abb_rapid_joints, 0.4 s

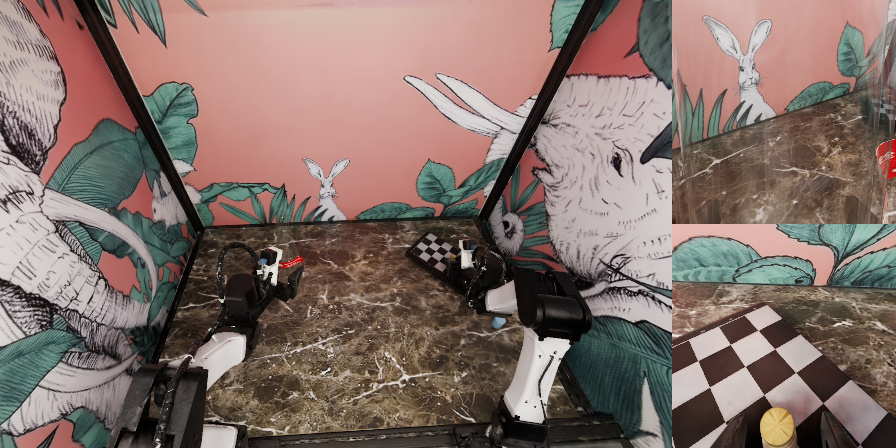R joints -10 120 48 50 -16 -6, 500 -355 49, 92 9 -37, 9 -100 -1, 47. L joints -7 81 31 42 21 3, 396 186 201, 86 -50 -13, -50 -87 1, 73. Camera -83 79 850, 70 -4 -72, -5 -100 0
T_ROB_R: MoveAbsJ [-10.5,119.9,48.2,49.8,-16.5,-5.8], vmax, fine, tool0;
T_ROB_R: g_MoveTo 47.3;
T_ROB_L: MoveAbsJ [-7.4,80.9,30.8,42.1,21.5,3.0], vmax, fine, tool0;
T_ROB_L: g_MoveTo 73.0;

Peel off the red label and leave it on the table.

T_ROB_R: MoveAbsJ [-8.9,102.9,45.7,35.4,-17.6,-6.3], vmax, fine, tool0;
T_ROB_R: g_MoveTo 47.7;
T_ROB_L: MoveAbsJ [-7.4,80.9,30.8,42.9,21.5,3.0], vmax, fine, tool0;
T_ROB_L: g_MoveTo 32.1;
